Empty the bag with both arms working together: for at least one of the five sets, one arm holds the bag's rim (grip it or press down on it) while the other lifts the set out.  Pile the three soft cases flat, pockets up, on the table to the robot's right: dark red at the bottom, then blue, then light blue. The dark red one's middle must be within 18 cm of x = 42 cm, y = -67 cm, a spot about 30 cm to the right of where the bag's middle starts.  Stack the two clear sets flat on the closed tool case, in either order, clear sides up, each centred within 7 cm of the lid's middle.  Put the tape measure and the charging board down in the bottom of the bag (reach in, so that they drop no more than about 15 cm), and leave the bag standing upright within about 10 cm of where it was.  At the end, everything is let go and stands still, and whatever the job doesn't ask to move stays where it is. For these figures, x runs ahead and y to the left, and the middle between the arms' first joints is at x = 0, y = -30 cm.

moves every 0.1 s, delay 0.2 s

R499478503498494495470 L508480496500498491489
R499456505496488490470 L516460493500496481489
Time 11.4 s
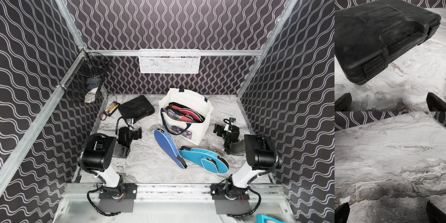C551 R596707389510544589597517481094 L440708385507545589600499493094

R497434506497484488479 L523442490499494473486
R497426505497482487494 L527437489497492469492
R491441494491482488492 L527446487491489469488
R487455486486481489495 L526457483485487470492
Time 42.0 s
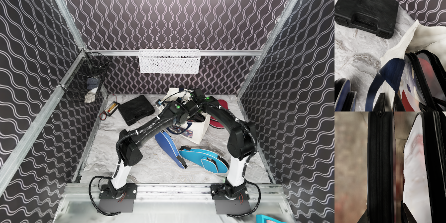C551 R523683393452583527550501586031 L497664377469571563568471567011

R501466504501499502500
R500459504501499503500
R500476500
R500493498497499500500
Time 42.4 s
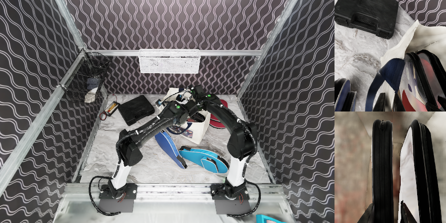C551 R522676395451582530550499586031 L497664377469571563568471567011

R504504499496499500529
R506503504497499500529
R507501508498500501515
R504501508
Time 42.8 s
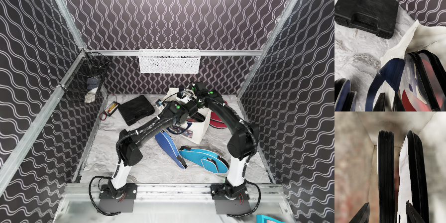C551 R523671394451582529551500586052 L497664377469571563568471567011

R502504508498499501529
R502507508498498501529
R503507509498498501515
R504508510
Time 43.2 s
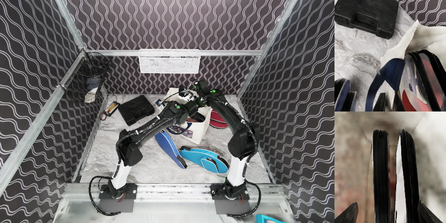C551 R525669395451582530552500585081 L497664377469571563568471567011

R501509508498498500500
R499509506498498500500
R497510505498498500500
R497509505498498500500
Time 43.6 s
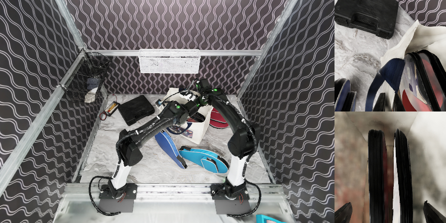C551 R527669397450581530553501585088 L497664377469571563568471567011

R497509505498498500500
R497509505498498500500
R498509504
R499506502
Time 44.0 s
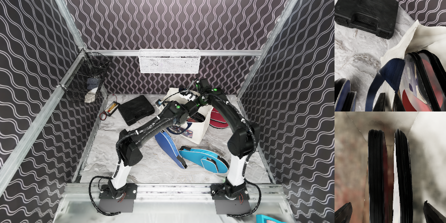C551 R527669397450582529552501585088 L497664377469571563568471567011

hold
R500498501
R500498501
hold
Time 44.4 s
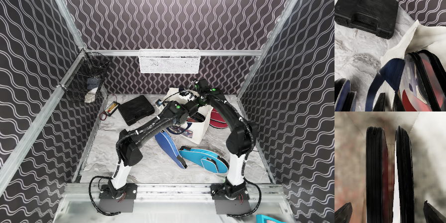C551 R527672398450582527551502586088 L497664377469571563568471567011

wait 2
R499509500500500501500
R497519501
R497526502501499502500
R497525502
R496517504504500502500
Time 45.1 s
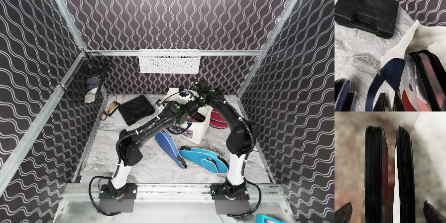C551 R526675398450582526551503586088 L497664377469571563568471567011

R496506505505500502500
R496503504505500502500
R497502503504500502500
R498505502503500502500
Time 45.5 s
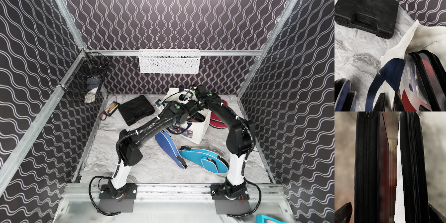C551 R526682398449582526551504586088 L497664377469571563568471567011

R498505500503500502500
R497505500503500502500
R497505500503500502500
R497501500503500502500
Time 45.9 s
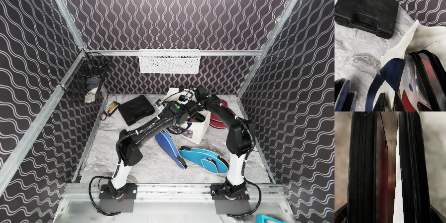C551 R525685399448581527550503586088 L497664377469571563568471567011

R498498500502500502460
R498496500502500502460
R499496499502500501460
R499496499502500501460
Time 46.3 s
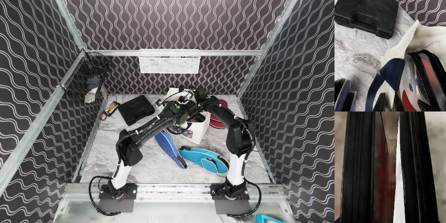C551 R525687399448581527550503587059 L497664377469571563568471567011

R500497499502501500460
R501498499501501500467
R501497499501501500468
R502497500501501500468
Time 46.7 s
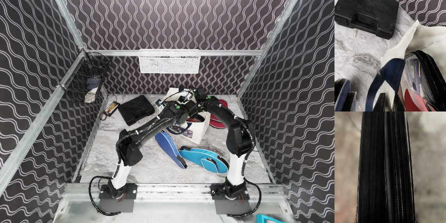C551 R525686399447580527550504587033 L497664378469571563568471567011

R501496500501501500468
R501496500
R501497500
R501497500
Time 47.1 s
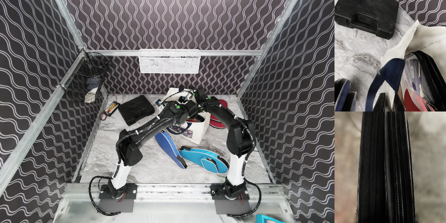C551 R525687399446580528550503587033 L497664378469571563568471567011

R501497500
R501497500
R501497500
R501497500
R501497500
R500498500
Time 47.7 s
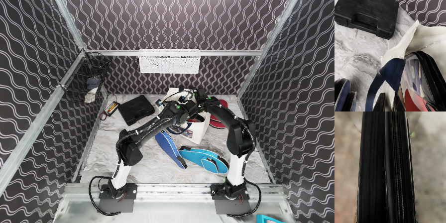C551 R525686399447580528550503586033 L497664378469571563568471567011

R500498500
R500498500
R500498500
R500498500
R500498500
R499498500
R499498500
R499498500
R499498500
R499498500
R499498500
R499498500
R499498500
R499498500
R499498500
R499498500
R498483499503500499490
R497467499505501497490
R498452499508502496490
R496439502511502496490
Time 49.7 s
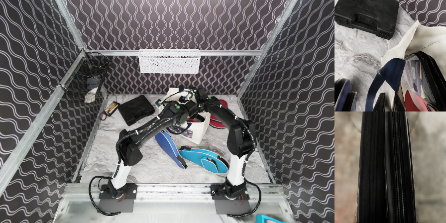C551 R526686398448581528551503586033 L497664377468571562568471568011

R493430504515501497490 L504500498
R493426506517501497490 L505500497
R496426505519501496490 L505500497500502500506
R498429504519501495490 L503501497
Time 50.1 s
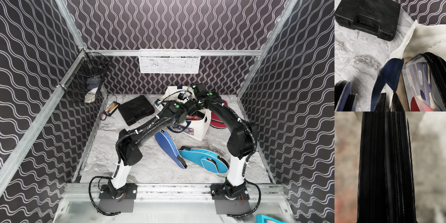C551 R525675397454583531551496586033 L496664378467571562566470569009

R500433504519501494490 L502501498
R500435504519501493490
R502436505519501494490
R503439507519501494490
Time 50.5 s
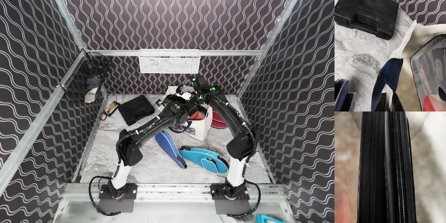C551 R523658395458581540550484585033 L497664378468571563567470568008

R504443508517501498490
R505448510516500500490
R504453510515498505490
R501454509515496508490
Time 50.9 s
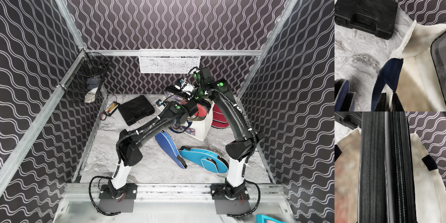C551 R523638393457575551548471583033 L497664378469571563568470567008

R501449509516494514490
R500434506520492519490
R500418503524490524490
R499402500529489528490
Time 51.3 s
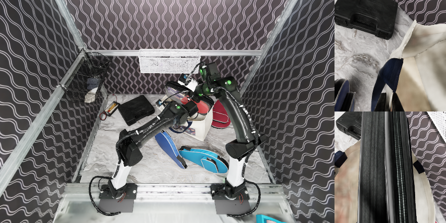C551 R524630391451570551547472583033 L497664378469571563568470567008

R496411501528491524490
R492427504526493518490
R487445507522494513490
R485458511518495510490
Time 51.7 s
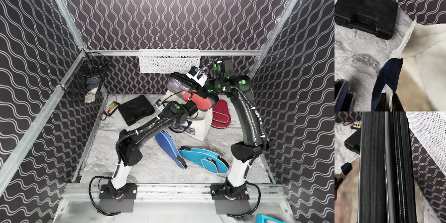C551 R528617390438557554549473583033 L497664378469571563567470567008

R486464513516496509490
R488465513516497508490
R488465514516497508490
R489466514516498507490
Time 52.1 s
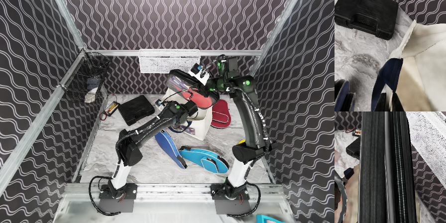C551 R527614388435553555548472583033 L497664378468571563567470567008

R491470514515499506490
R493478515512499505490
R496486514509500503490
R498491512506501502490
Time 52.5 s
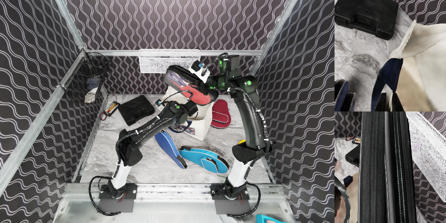C551 R526608389431546557547468582033 L497664378469571563567470567008

R499493510505501501490
R500494506504501501490
R502494503503501501490
R503494501
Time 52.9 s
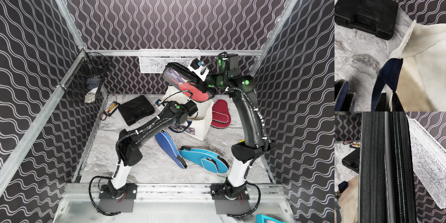C551 R524606392430542558547466581033 L497664378469571563567470567008

R503497499
R502499498
R502499498
R502500498
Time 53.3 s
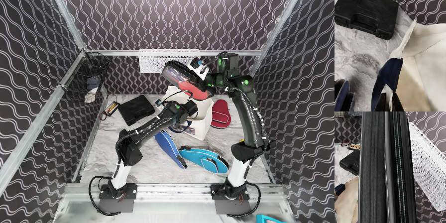C551 R524605392430540559547464581033 L497664378469571563567470568008

R502500498 L500500498498501502500
R502500498 L499500498497501503500
R502500498 L499500497496501504500
R501500498 L500501499496500505500
R501499497 L503503503498500504540
R501498497 L505505506500500503540
R502497497 L505507506501500503525
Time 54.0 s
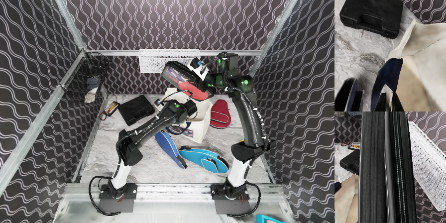C551 R524606393430540559547465581033 L495662375467573559568475569017

R502497498 L504508506
R501498498 L505508506
L504507506
L503504505
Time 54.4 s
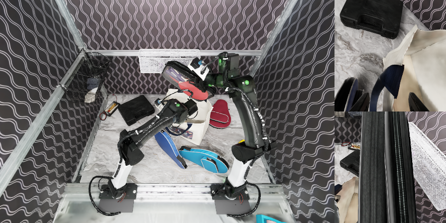C551 R524605392430540559548465581033 L495662376466574559568476569050

R500502502 L502499504
R500502502 L501484499508499497500
R500502501 L501473493513498494500
R501497503494502508490 L499462487517498490500
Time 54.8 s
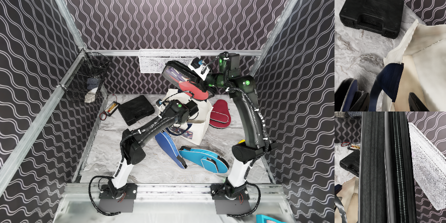C551 R524605392430540559548464580033 L496664377465573559569478569050

R503493505489503517490 L497452481519499487500
R504488507485503524490 L487447480513504479510
R502485507483502528490 L480449480506509472509
R499480503483500530490 L477458482502516468512
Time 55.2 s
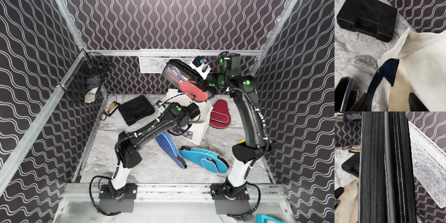C551 R525605393429539559553473581033 L497657373469567568567465565052

R494478500482498532490 L482464486501521466508
R492479497481496532490 L491472492504525466512
R491479494480495531490 L501475496507528467507
R492480493479494530490 L507477500511530467511
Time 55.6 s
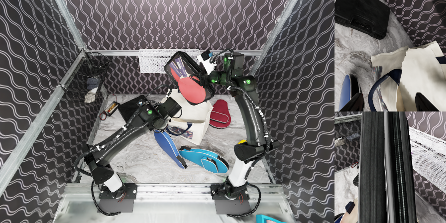C551 R527603397424531558562504579033 L485644367494569572559444558068

R492482493478493529490 L511473502515531467508
R492487492476492527490 L513469503519530466512
R492492492474491526490 L515464503522530465508
R492498491472491524490 L517463503524530464506
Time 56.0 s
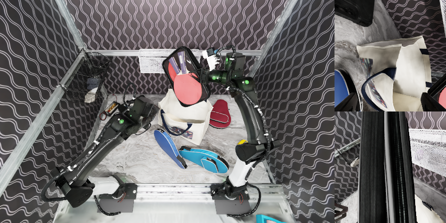C551 R526601398417521552556537574033 L479642366527561574549425544082

R492503491471491522490 L517460502525530464500
R492509491469492520490 L518458499524531463500
R492512490468492519490 L517454496524532463500
R491517489467493518490 L515452492525532463500
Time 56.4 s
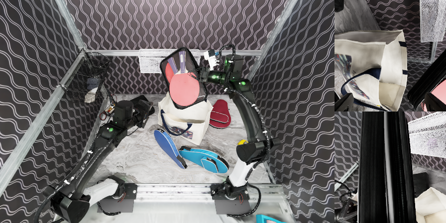C551 R524604398411515544542566562033 L477641371554539575528408527089

R491519488467494517490 L512451488527533464500
R489523487466494516490 L512457485523527474500
R487524486466494516490 L512462481519521485500
R483526483466494515490 L510463477517515492500
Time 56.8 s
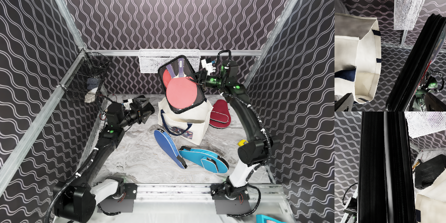C551 R522612398408513537528587539033 L478637375575507566498401513089

R479528480466493515490 L507471479515511496500
R482516481475493512490 L504479483511508498500
R488503484484494508490 L503484485509506499500
R495491489493496505490 L502488487508504499500
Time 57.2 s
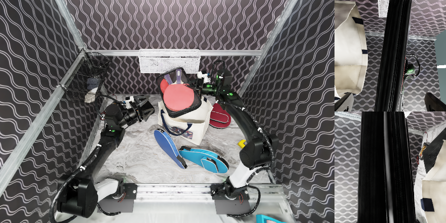C551 R519624395406513532516598509033 L480631373582494558490401505089

R498488491497496503490 L501491490506503499500
R498492491497496502490 L500495494504501500500
R498495491496496502490 L500499499
R499495493497497501490
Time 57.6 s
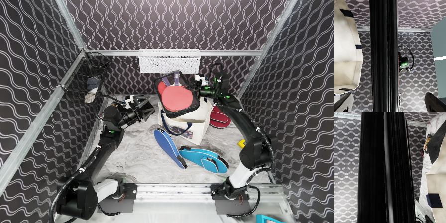C551 R517624394405510529512599503033 L481627370584490553489401498089

R499496495 L499502501
R499497497 L499502501
R500498499 L499502501
hold
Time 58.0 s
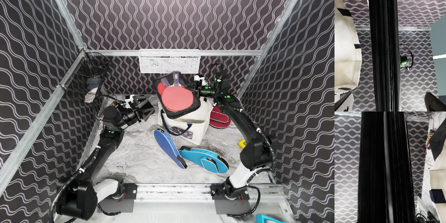C551 R516623392404509526510599501033 L481627369584489553489401497089

hold
R500502500
R500503501
R500502501
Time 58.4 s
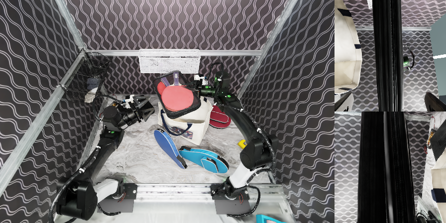C551 R516623392404509526510600501033 L481627369584489553489401497089

hold
hold
hold
hold
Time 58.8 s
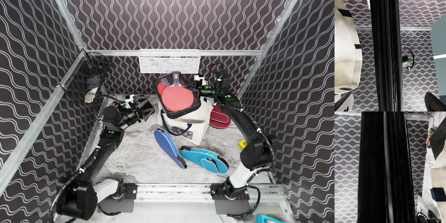C551 R516623392404510526510599500033 L481627369584489553489401497089

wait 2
L513498508499502499500
L524495516499504499500
L524494518499503499500
L526489519501503499491
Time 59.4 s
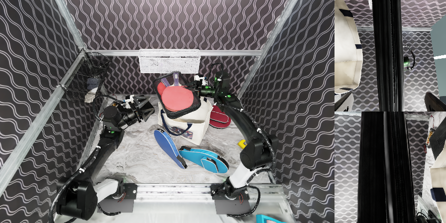C551 R516623392404510526510599500033 L482628370585490552489401499089

L522486516502501498491
L522485515503501498494
L519488514
L516489512502500499486
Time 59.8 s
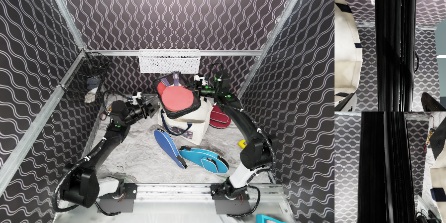C551 R516623392404510526510599500033 L489628375587492549489401502081

L514488510503500499486
L513488509503500499492
L513491508
L513492509
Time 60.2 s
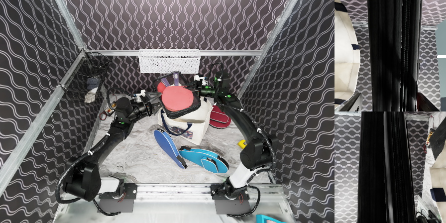C551 R516623392404510526510599500033 L493627378587491549489401502067

L513493508
L511493508
L508493506502500499460
L506493505502500499460
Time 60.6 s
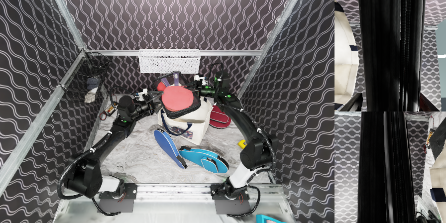C551 R516623392404510526510599500033 L496626379587491549489401501067

L506493504502500499460
L506494504501500499466
L506494503501500499468
L505494503501500499468
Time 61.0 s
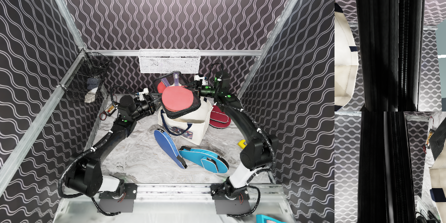C551 R517623392404510526511599501033 L496626380587491549489401501033

R498500499 L503494502501500499468
R496500498 L502495501
R496501498 L502495500
R496501497 L501496500
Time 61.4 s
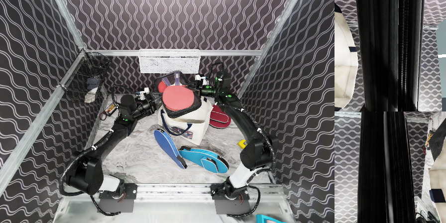C551 R518623393404510527510599501033 L497626381587491549489401501033

R496502497 L501496500
R496502497 L501496500
R496502497 L501496500
R496502497 L501496500
R496502497 L501496499
R496502497499499500540 L501497499
R496502497499499500540 L501497499
R496502496499499500540 L501497499
R496509497497498499510 L498490498503500498490
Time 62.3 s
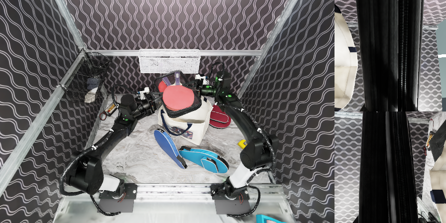C551 R518622393404509528510600502055 L498626381587492549490401502033

R496509497496498499505 L498490498504500498490
R498510498496499499500 L498489498504500498490
R499510498496499499500 L498489498505500498490
R499510499496499499500 L498489498505500499490
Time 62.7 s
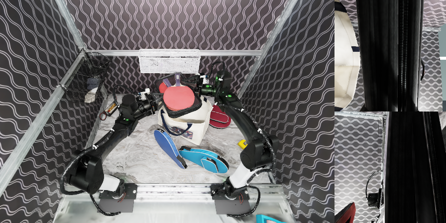C551 R517620393404508528509600504080 L498628382587493549490401504033

R503509500496499499500 L486490493505500499490
R507509502496499499500 L474491489505500499490
R511508503496499499500 L460493486503498499490
R517507508497501499500 L447495485502495498490
R523506514498504499500 L438500493498487497490
R526505518498505498500 L437504497495483496490
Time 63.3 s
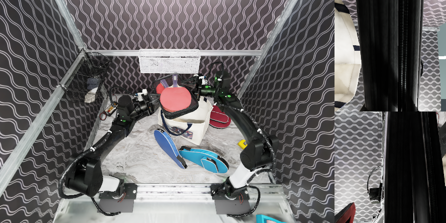C551 R515621390403508522509600502080 L492628380586493550489401505033

R523509512504509490489 L442508502492479495490
R518515505508511482489 L446509506492477494490
R508526492509512475488 L449509511492475493490
R500533482509512470493 L450510514493474493490
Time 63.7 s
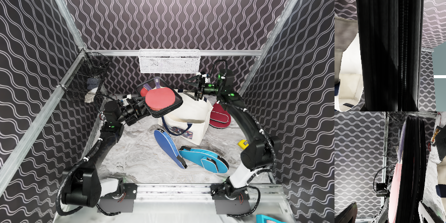C551 R519618389403508522510599507073 L473634382575497566485402513033

R494539473509511466491 L451511517494473492490
R494543471509510464494 L451511518495472492490
R497546472510509463493 L450513520497472491490
R499547473510508462500 L449516523498471492490
